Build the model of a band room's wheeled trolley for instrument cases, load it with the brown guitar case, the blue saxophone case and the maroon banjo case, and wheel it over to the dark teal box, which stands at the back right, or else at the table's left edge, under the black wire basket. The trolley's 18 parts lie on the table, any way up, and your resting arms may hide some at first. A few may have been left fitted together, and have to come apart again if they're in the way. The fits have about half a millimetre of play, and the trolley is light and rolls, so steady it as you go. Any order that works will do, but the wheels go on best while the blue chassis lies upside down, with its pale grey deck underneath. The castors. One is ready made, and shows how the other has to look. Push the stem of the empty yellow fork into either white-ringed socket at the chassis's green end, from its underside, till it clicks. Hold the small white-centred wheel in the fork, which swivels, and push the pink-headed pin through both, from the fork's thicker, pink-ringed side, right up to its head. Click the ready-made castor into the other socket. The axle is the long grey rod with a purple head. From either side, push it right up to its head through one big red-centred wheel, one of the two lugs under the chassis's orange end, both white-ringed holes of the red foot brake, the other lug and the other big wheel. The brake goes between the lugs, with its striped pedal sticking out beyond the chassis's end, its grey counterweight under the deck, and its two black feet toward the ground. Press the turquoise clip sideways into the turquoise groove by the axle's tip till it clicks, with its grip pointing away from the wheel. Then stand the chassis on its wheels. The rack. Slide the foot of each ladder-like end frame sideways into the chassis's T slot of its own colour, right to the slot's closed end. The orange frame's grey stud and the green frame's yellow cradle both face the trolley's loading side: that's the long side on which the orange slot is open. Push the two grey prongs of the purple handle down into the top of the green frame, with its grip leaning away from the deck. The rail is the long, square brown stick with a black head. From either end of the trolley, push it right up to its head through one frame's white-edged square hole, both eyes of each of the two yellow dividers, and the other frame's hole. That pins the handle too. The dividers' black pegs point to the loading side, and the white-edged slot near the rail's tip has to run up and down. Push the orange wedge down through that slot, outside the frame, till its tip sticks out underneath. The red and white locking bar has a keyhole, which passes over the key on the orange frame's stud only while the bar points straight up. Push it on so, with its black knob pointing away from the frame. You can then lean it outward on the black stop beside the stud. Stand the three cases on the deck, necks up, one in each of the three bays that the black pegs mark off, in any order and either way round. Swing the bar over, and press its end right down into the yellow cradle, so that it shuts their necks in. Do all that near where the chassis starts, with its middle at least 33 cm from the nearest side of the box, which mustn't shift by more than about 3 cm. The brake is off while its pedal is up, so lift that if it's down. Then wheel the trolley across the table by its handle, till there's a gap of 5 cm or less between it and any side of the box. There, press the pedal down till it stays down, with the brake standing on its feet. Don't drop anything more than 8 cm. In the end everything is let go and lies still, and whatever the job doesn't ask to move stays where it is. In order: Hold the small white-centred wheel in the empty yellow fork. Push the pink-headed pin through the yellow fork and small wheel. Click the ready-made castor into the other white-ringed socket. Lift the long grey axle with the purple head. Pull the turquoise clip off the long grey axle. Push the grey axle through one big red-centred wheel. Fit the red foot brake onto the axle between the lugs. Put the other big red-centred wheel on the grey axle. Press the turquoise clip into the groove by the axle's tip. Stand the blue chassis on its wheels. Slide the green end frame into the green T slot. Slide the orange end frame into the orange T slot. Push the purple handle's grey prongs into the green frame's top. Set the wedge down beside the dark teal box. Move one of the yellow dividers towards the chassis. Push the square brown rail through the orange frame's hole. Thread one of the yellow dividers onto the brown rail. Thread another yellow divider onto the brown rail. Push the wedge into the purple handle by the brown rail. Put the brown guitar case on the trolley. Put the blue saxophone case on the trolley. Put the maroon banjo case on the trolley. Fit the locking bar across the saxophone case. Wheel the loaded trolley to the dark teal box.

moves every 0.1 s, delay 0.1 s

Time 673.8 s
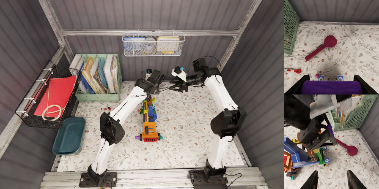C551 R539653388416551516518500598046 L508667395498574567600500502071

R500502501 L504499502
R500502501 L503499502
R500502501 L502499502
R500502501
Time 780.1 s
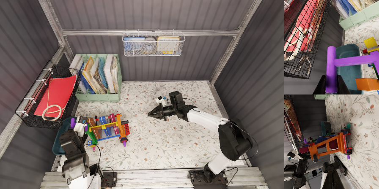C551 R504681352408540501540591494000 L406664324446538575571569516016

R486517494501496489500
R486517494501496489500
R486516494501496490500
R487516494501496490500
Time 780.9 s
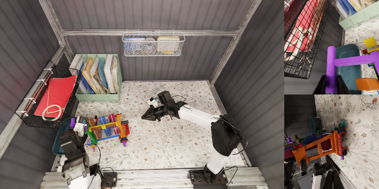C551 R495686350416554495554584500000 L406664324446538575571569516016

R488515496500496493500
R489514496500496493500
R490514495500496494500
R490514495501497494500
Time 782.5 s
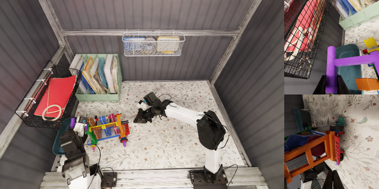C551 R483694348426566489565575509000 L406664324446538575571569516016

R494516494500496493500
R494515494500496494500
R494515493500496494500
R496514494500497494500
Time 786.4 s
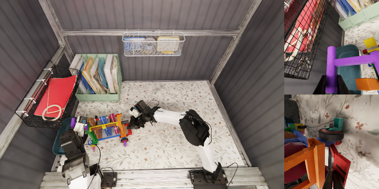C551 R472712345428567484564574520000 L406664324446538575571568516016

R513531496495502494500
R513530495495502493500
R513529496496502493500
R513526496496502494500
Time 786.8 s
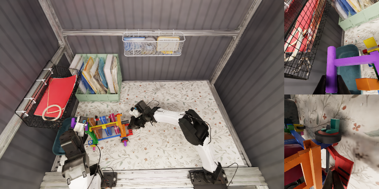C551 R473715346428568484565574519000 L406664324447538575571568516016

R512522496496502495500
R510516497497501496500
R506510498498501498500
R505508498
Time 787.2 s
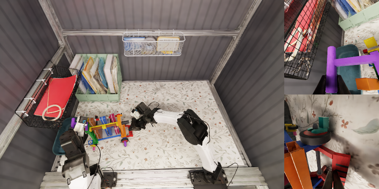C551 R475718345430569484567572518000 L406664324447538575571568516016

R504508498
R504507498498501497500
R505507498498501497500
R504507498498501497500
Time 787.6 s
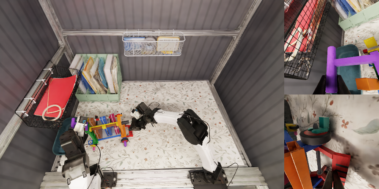C551 R475718345429569483566573518000 L406664324447538575571568516016

R504507498498501497500
R504507498499501497500
R504506498499501497500
R504506499
R504506499
R504506499
R504506499
R504506499
R504506499
R504506499
R504506499
R506502497498501496500
R509498496497500495500
R514488497497500495500
R517477498497500495500
R517462502500500499500
R513444509504499504500
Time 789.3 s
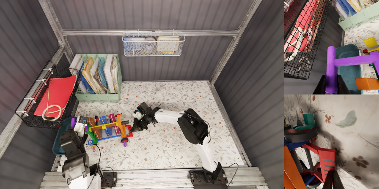C551 R480721344435574480573567511000 L406664324446538575571568516016

R502439511508498509500
R494440513510498512500
R488448512510497513500
R486455510509497512500
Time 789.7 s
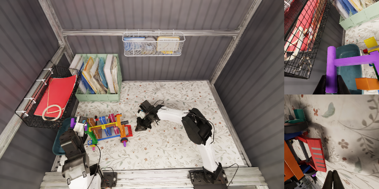C551 R486718344439577480577564509000 L406664324445538575571569517016

R486457509508497512500
R485456509509497512500
R485458509508497512500
R486463508507498511500
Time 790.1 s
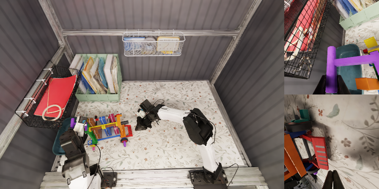C551 R485713345437575482574566512000 L406664324445538575571569517016

R490477505504498508500
R495493501501499504500
R498503499
R500505499
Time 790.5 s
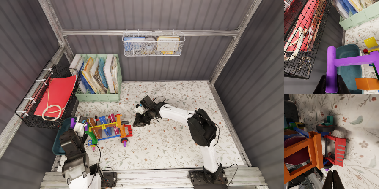C551 R482705346431571484569571517000 L406664324446538575571569517016

R501506499
R501506500
R501506499
R501506499
R501506499
R501506499
R501506499
R501506500
R507500498498500498540 L500500500500500500514
R512494497498499497540 L500500500500500500512
R516481500499500498540 L500500500500500500511
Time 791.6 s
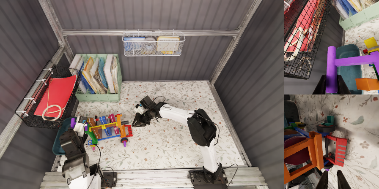C551 R482706346432571483569570516039 L406663325445536576570569518027

R518467505501500501521 L501506498
R513465506503500502514 L501507497497500499500
R506465504504499504500 L501507497497500499500
R500470501504498504500 L497511492495496498500
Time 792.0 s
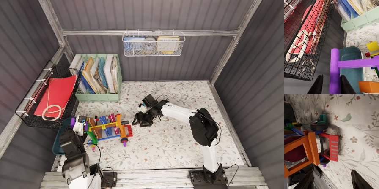C551 R487704348433572483571569513060 L406662325445535576570569519027

R500477499503498503500 L493515488493493497500
R500479499503498503500 L493513485493491497500
R500479499503498503500 L494510484494490498500
R499480500503499503500 L497505484495491499500
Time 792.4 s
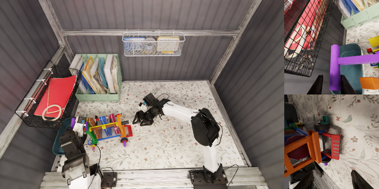C551 R488702348433572483571569514060 L405664322443538572571568520027

R499485501503499502500 L499502485496491499500
R499493500 L500501485496492499500
L501501485496492499500
R501504499 L501500486496493500500
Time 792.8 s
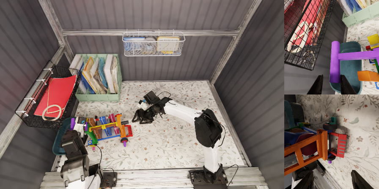C551 R487697348431571485569571517060 L406663320441539570571567522027

R500504499 L502499487496494500500
R500504500 L501498487496493501500
R500504500 L500499486496493501500
R500504500 L497500485496492502500
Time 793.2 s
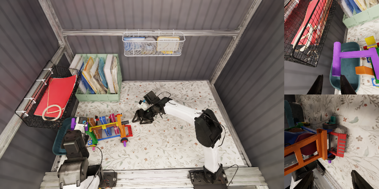C551 R487697348431571484569571517060 L410659319441538571571567523027

R500504500 L494501483495490502500
R500504500 L497501487496493502500
R500503500 L502500491496496502500
R500504500 L505501496496500502500
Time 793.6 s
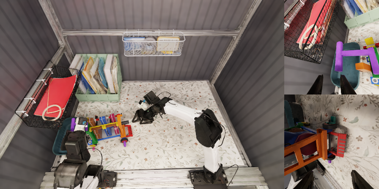C551 R487697348431571484569571517060 L411656317440536571570566526027

R500503500 L505502499495501502500
R500503500 L503503500495501502500
R500503500 L502503500495501503500
R500503500 L503504501495502503500
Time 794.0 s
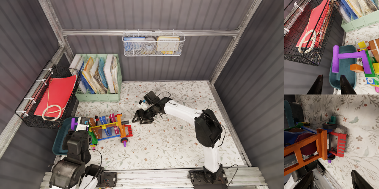C551 R487697348431571484569571517060 L414654317443536574572565523027

R500503500 L504504502495502503500
R500503500 L504504502495502503500
R500503500 L504503503495502503500
R500503500 L501504501495501503500
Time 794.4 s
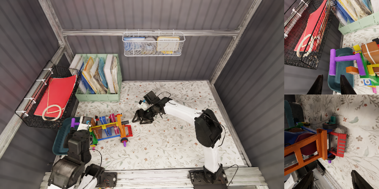C551 R487697348431571484569571517060 L417653319448536577573565519027

R500503500 L499505499495499503500
R500503500 L498506499495499503500
R500503500 L498507499495499503500
R500502500 L497507498494498503500
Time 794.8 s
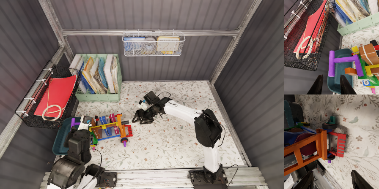C551 R487697348431571484569571517060 L417653319449536578574565518027

L498507499494499503500
L498506499495499503500
L497504498497499503500
L498502498
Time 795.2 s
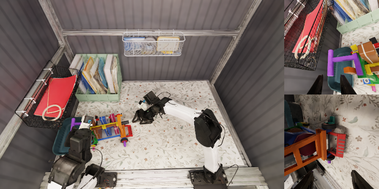C551 R487698348431571484569570517060 L417654320448538576573567516027

L498502498
L499502499
hold
hold
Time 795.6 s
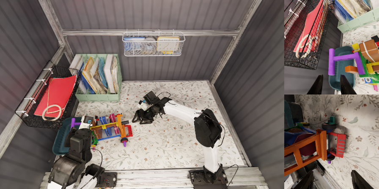C551 R487698348431571484569570517060 L416654319447538576571568516027

hold
hold
hold
hold
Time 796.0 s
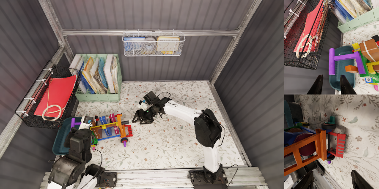C551 R487698348431571484569570517060 L416654319446538576571568516027

hold
hold
hold
hold
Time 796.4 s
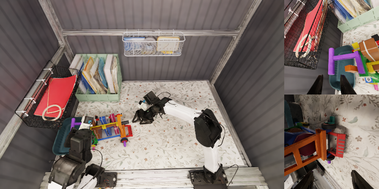C551 R487698348431571484569570517060 L416655319446538575571569516027

hold
hold
hold
hold
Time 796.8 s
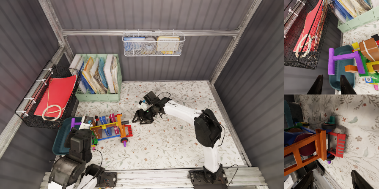C551 R487698348431571484569570517060 L416655319446538575571569516027

hold
hold
hold
hold
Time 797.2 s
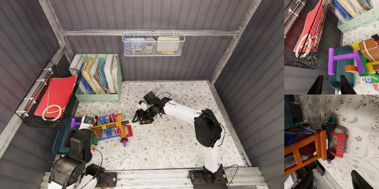C551 R487698348431571484569570517060 L416655319446538575571569516027

done
